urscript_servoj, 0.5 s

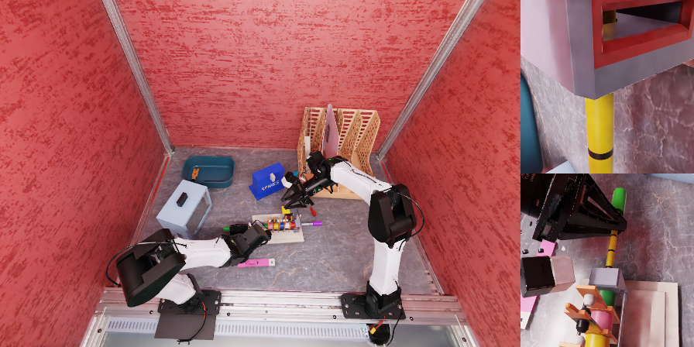R joints 23 117 93 -62 -59 -71, 309 -16 159, -30 80 -52, 95 22 -20, 32. L joints -52 80 26 -6 -43 43, 251 160 55, 77 11 -63, -63 -5 -77, 8. Camera -135 86 872, 63 0 -77, 2 -100 2
servoj([0.3958, 2.0382, 1.6291, -1.0846, -1.0305, -1.2402]) # right
rq_move(164) # right
servoj([-0.9154, 1.3972, 0.4569, -0.1016, -0.7426, 0.7473]) # left
rq_move(232) # left

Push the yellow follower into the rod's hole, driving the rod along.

rq_move(166) # right
servoj([-0.9518, 1.4550, 0.5077, -0.1115, -0.7563, 0.7145]) # left
rq_move(243) # left
